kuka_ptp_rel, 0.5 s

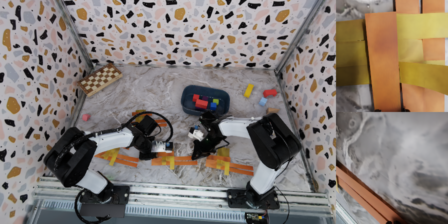R joints 32 102 48 -36 -39 11, 172 -75 15, -33 52 -78, 25 -75 -61, 0. L joints -37 87 38 -29 17 50, 180 105 20, -1 -36 -93, -100 -1 1, 16. Camera -143 18 893, 54 3 -84, 3 -100 -2

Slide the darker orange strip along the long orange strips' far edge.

L: PTP_REL {A1 -0.24, A2 0.58, A3 0.54, A4 -0.23, A5 0.32, A6 0.83}
L: GRIP(12.8)
